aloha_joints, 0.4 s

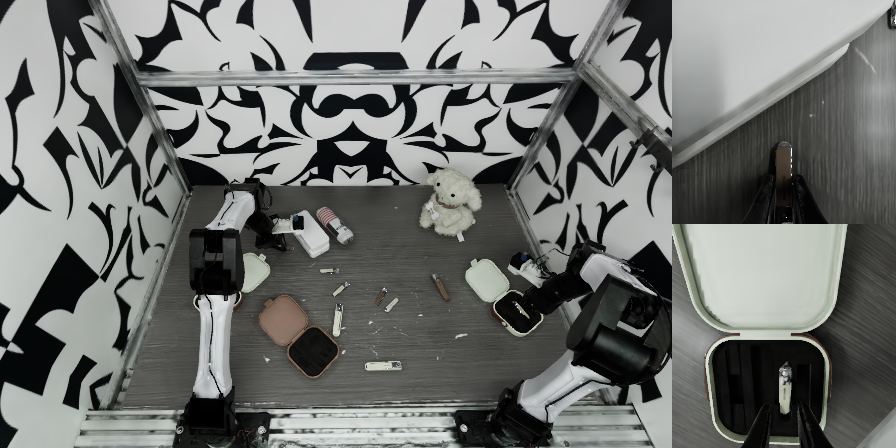R joints -35 98 64 -53 -14 -67, 280 -444 54, 18 17 -97, 56 -83 -4, 18. L joints -1 145 125 -67 25 86, 490 218 16, 0 -43 -90, -100 -2 1, 11. Camera -122 67 885, 63 -1 -78, -1 -100 1
[-0.013, 2.534, 2.184, -1.172, 0.440, 1.502, 0.12, -0.603, 1.719, 1.111, -0.918, -0.250, -1.169, 0.20]

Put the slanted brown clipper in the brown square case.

[-0.046, 2.351, 2.113, -1.305, 0.437, 1.575, 0.00, -0.603, 1.719, 1.111, -0.918, -0.250, -1.170, 0.19]
